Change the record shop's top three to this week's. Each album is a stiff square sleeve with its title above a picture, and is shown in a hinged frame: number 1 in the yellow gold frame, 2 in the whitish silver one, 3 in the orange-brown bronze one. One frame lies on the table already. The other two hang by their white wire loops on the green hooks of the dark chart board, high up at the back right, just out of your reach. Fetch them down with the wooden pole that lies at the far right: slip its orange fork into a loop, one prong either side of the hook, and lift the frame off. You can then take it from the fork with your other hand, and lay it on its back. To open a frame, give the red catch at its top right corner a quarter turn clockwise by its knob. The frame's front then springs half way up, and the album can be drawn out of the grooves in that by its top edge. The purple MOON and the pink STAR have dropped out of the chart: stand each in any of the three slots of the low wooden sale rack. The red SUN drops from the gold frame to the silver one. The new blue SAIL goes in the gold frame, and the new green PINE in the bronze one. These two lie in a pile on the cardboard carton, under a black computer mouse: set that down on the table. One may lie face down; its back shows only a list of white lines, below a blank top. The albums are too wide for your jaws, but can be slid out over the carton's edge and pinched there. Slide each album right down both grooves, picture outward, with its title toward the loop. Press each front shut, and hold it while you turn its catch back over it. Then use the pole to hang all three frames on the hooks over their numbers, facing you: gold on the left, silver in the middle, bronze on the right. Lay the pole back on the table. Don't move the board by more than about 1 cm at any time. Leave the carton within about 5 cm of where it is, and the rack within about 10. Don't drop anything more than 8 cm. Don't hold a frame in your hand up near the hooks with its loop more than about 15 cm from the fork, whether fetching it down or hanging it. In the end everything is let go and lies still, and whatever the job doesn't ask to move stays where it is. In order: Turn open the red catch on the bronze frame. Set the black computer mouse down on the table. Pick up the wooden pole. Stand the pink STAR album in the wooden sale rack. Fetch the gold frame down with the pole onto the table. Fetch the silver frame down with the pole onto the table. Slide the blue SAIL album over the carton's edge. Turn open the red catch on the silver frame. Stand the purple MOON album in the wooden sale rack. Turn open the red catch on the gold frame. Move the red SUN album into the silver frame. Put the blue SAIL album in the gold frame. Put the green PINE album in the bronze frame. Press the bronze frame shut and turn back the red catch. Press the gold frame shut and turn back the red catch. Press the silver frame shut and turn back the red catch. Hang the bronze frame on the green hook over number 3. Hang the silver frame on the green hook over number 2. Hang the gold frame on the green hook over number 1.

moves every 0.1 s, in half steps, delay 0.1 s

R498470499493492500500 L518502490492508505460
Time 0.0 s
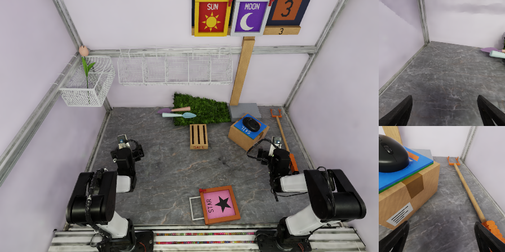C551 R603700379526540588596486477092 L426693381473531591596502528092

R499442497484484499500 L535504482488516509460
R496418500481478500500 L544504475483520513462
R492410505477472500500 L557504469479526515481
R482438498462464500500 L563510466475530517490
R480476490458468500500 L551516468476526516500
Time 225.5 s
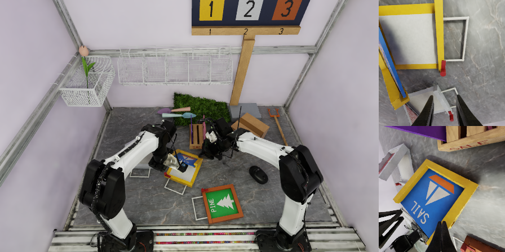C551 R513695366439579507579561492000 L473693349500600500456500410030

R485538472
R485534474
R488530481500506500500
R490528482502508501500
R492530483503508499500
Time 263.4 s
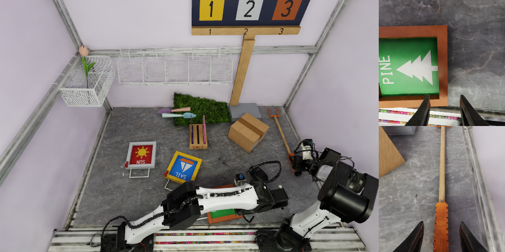C551 R634709371500568574600500500049 L555706313499597525599497512041

R503524511505502496500 L494532510501496503500
R500526507 L492532509
R501520506505504496500 L493528507
R504520505504504498500 L493526507
R503518502 L494524506
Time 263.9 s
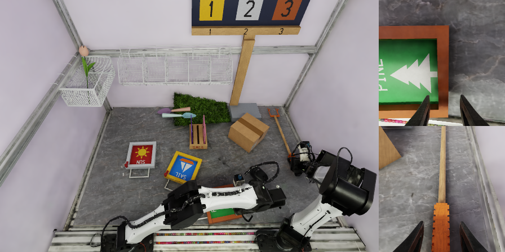C551 R634715372500567574600499501049 L555710315499597525599498514041

R505510503 L493524507
R503504502 L493526507
L493528507
L493528507
R499504497 L492522505
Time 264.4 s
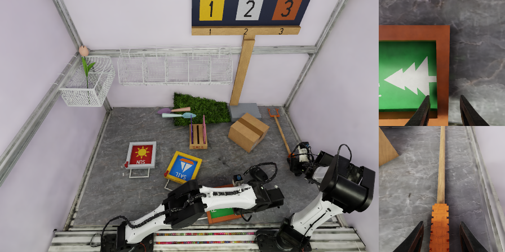C551 R634716373500566575600499501049 L555713316499597525599497515041

R499506497 L491516504
R499504497 L492510502
L492510502
L492508502
L492508502
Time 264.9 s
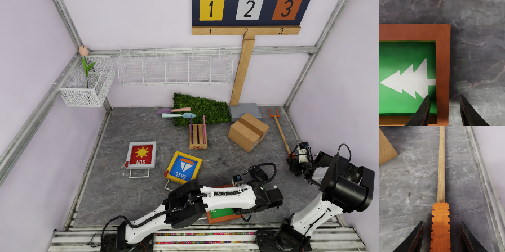C551 R634716373501566575600499500049 L555715316499597525599497515041

L492506502
L495504504
hold
hold
R500500500501500498460 L498500503502500501460
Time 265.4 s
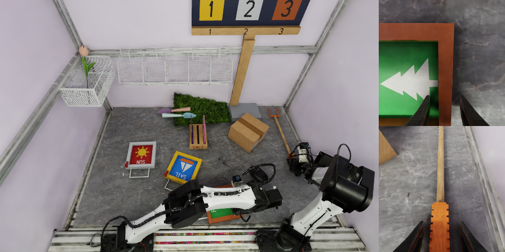C551 R634716373502566575600499499049 L554716316498597525599498515041

R500500500501500498460 L498500503502500501460
R500500500500500500470 L502500501501500498481
R498502499499498502480 L503500499499500497485
R498502499499498502480 L503500499499500497485
R498502499499498502479 L501500498498500499485
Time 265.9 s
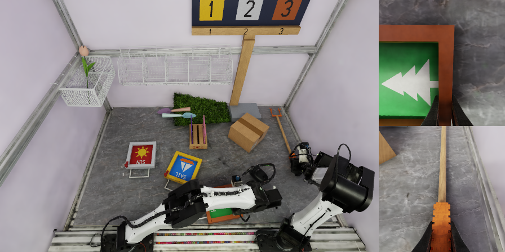C551 R635716373503566575600498499021 L554716317497597526599499515015

L501472491
L499442483
L502440482
L498416480
L493400477499502497490
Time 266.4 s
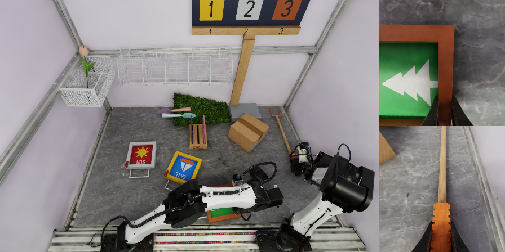C551 R635716373502566575600498499021 L554713317497597526599499515015

L491410476
R492474471510500499490 L480402490500510496490
R486448442520500498490 L468392506501518491490
R483428426527500498490 L459390529504528486490
R490410437534498495490 L453396546507534485490
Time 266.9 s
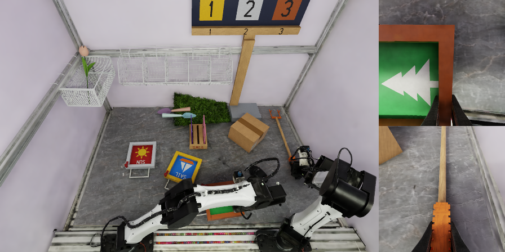C551 R632715366501565576600501498021 L552702316499597526600498510015

R494406464536496492490 L466412552508534484490
R486406473534494491490 L475424555512538481490
R478410475531492491490 L476432554513542482490
R476418478528492494490 L479434548513540482490
R469416485528494494490 L482424555519540481490
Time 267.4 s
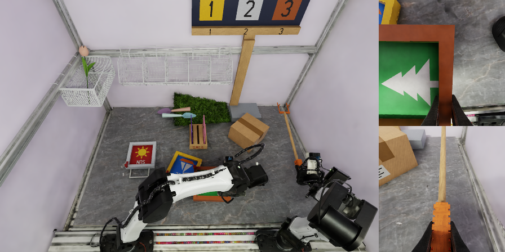C551 R630701356502552586600500498021 L540692328508595529599495491016

R463414491526494495490 L485422559523542479490
R464422494523494498490 L487428551522540480490
R460420504522496499490 L488428554525538483490
R450422509521494501490 L491426556527538484490
R450422512519496500490 L492430551527536484490
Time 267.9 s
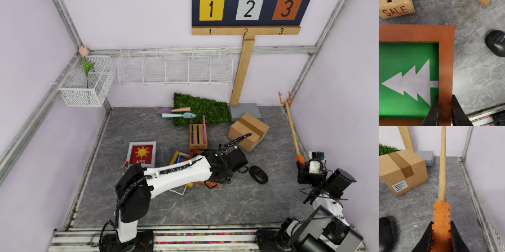C551 R623688354499541591600498501021 L532686339518592535595492471016

R452422513519498500490 L492428554530536486490
R454422517516502501490 L492428554532536487490
R453416523515504498490 L493426557535536486490
R478426520514508497490 L504434540527528486490
R482418517517510496490 L505430541527526486490
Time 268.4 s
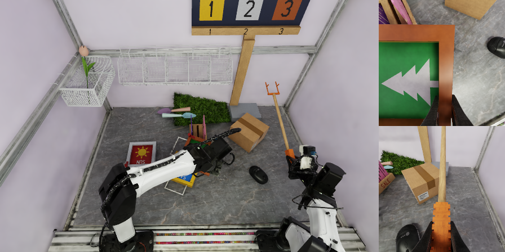C551 R609678356490535593599501511021 L525682349525587543589497454016

R478416517518510497490 L505428545532526487490
R459404517522506495490 L496428552535528489490
R474412515520508494490 L500430542529522487490
R479412511522512495490 L504426543532522487490
R471412508521512497490 L505424545535524489490
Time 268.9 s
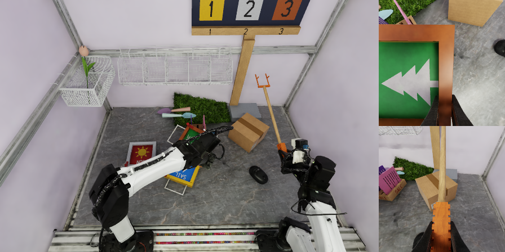C551 R599670359486533593599501515021 L520679357528582549583505444016

R455404508523508498490 L496424552540526489490
R476408509523510498490 L503426544533520488490
R481410505523514498490 L505422545535522489490
R472412499522514499490 L507420549539522491490
R451404496523510500490 L500420554542524493490
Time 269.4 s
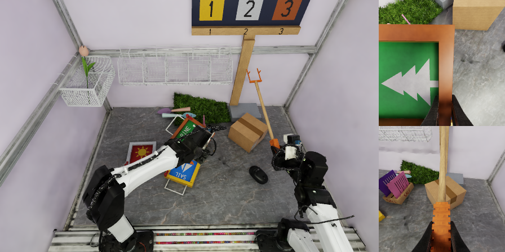C551 R588664359483533593598500518021 L515677365531577556576515437016

R473408498525512501490 L503422544537518490490
R482412496524516503490 L506418544539520491490
R477418488521518504490 L507414546543520491490
R453412480523512505490 L500412557546520493490
R477414488524514508490 L505414545539516491490
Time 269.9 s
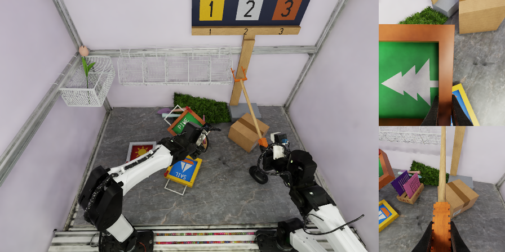C551 R573659356477533592597497525021 L510675372531571563569528433016

R487416487523520509490 L507412546540518492490
R486422482520522510490 L505410548544518494490
R457422471519514512490 L499410556548518499490
R480428483520516513490 L506414544541516495490
R492432483517522515490 L508410545543516496490
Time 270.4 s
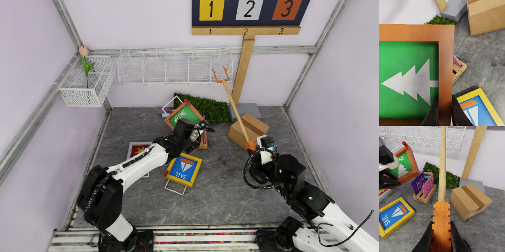C551 R559653349471532590595495532021 L505673380531565570562542434016

R488440478515522514490 L505412548544516497490
R463438465512516515490 L497414554548514502490
R485440479513518517490 L503418544542512498490
R492444479512522519490 L507420546542512500490
R490454475510522518490 L504420550543512503490
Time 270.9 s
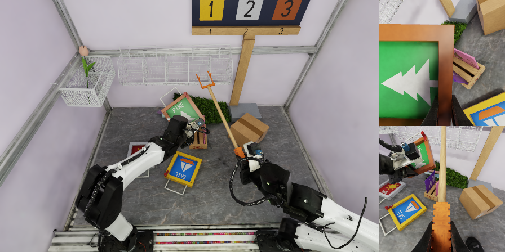C551 R548653342470534589593492535021 L500670387530556577555556438016

R470450458509516520490 L497424557545512507490
R487450475509520520490 L504434547538510503490
R493456477506522520490 L505436545537510504490
R490462470506522520490 L504432547541512506490
R472466457505518519490 L497428554544510509490
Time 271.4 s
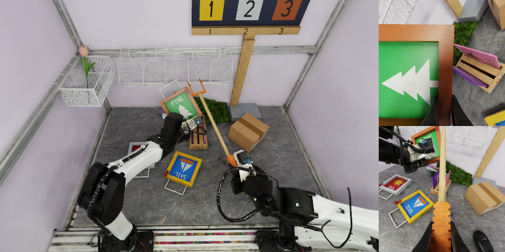C551 R539654333469537588593491537021 L496668394527548583546569444016

R488466474505518519490 L503430544538508503490
R513462498506522520490 L501428552544510509490
R529456513511524521490 L495426561550510514490
R526450516512522522490 L485424573555506522490
R521450515512520522490 L481422576557506526490
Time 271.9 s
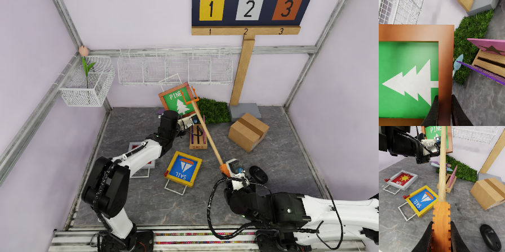C551 R533656326469540586592491538021 L491667403523539589535582454016

R521450515513518520490 L495416570557504526490
R518456513511514516490 L504404566557504526490
R514466511509512512490 L520394559556502523490
R507476507506508509490 L528384557557500519490
R502488504504504505490 L540380549554500515490
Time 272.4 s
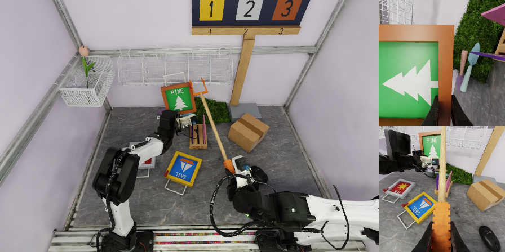C551 R536650328472534590595497531021 L487671414517530594513594468016

L551384539551498513490
L569390526547500508490
R498504499 L573396515542500505490
R498506499 L566400511538500500490
R498506499 L544404509534500495490
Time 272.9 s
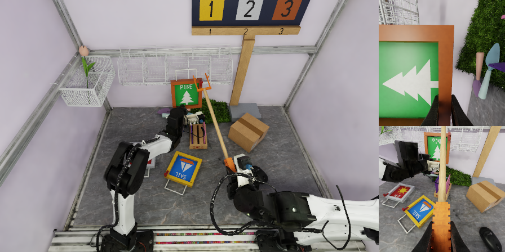C551 R536648329473532591596499529021 L494667420512519597499598481016

R498506499 L537406509531500491490
R499506497 L534410509530500490490
R499506497 L540412508528502489490
R500506500 L545414504528504489490
R500506500 L545414504526504488490
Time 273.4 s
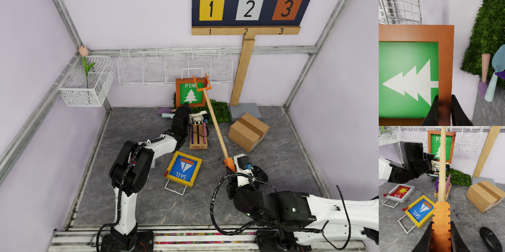C551 R536648329473532591596499529021 L499665421509515598493599486016

R500506500 L542414505526504488490
R499506497 L542414505526504488490
R498506499 L536418503526504488490
R498504499 L531420503526504485490
R500504500 L527420502524506484490
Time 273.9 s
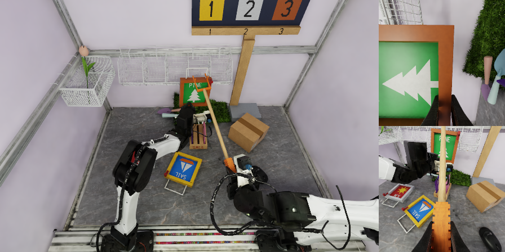C551 R536649329473532591596498529021 L502664421509513599491599488016

L525418501524506484490
L525416501525506483490
L525416501525506483490
L522426499522506483490
L514448500515504488490
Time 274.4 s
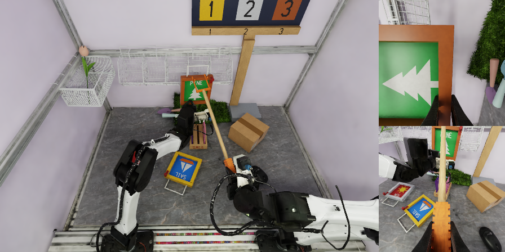C551 R536649328472532591595498530021 L504659422509507599493600493016

L506472499507502493490
L503486499503502495490
L501494498
L501496498
hold
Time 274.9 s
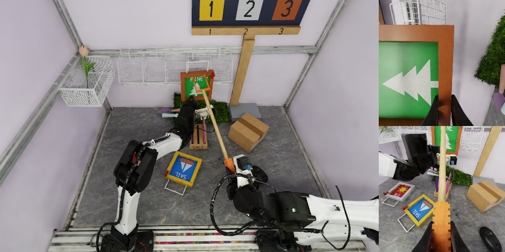C551 R536649328472532590595498530021 L505655422510502599497600498016

hold
hold
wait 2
R491496515499506497490
R484492530499512494490
R474488543499516494490
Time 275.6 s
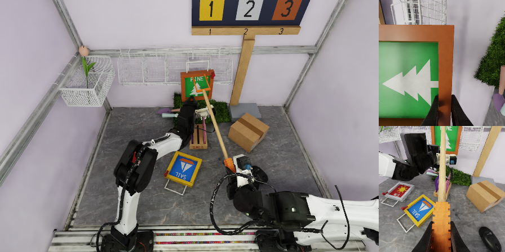C551 R536650329474533591596497528021 L505655422511502599498600498016

R468480544499516497490
R469474542500514500490
R469472539502512501490
R467472534501510503490
R467472531501508503490
